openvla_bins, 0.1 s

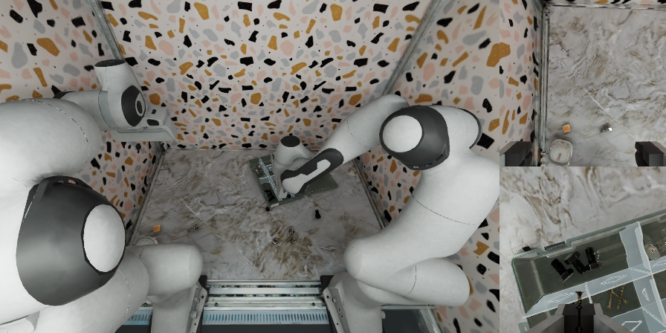R 131 82 971, -6 62 78, -3 -78 62, 2. L -345 -71 723, -1 65 76, 100 -2 3, 78. Camera 894, 1 -65 -76

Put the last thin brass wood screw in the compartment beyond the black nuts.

128 130 131 128 129 129 0 128 128 128 128 128 128 255
